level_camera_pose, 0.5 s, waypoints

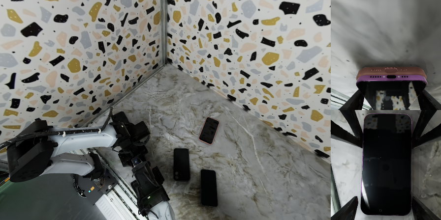R -87 742 94, -25 89 38, 84 1 54, 77. L -134 749 173, 15 96 -22, 85 -1 53, 73. Camera 769, 0 86 51, 100 0 0
R478686274475589538584501554077 L467687293515596478585499553073

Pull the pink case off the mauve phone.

R479685273476589539584499554076 L467690293515597479585498552060
